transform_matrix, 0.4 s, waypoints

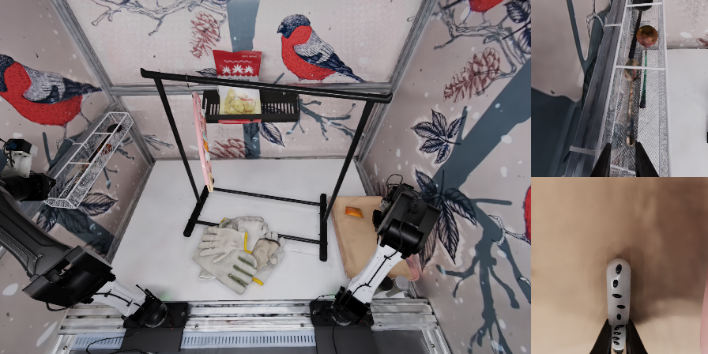R 301 -536 18, -1 0 -100, -34 -94 0, 14. L 261 549 402, 72 20 -66, 12 -98 -17, 21. Camera -128 -58 873, 65 0 -76, -1 -100 -1
right matrix: 0.940 -0.342 -0.005 0.301 -0.342 -0.940 0.003 -0.536 -0.006 -0.001 -1.000 0.018; gripper: 0.014
left matrix: 0.683 0.118 0.720 0.261 -0.046 -0.978 0.205 0.549 0.729 -0.173 -0.663 0.402; gripper: 0.021

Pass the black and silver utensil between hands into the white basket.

right matrix: 0.936 -0.351 -0.016 0.295 -0.351 -0.936 0.015 -0.522 -0.020 -0.008 -1.000 0.051; gripper: 0.000
left matrix: 0.652 0.057 0.756 0.254 -0.100 -0.982 0.160 0.457 0.751 -0.180 -0.635 0.417; gripper: 0.022
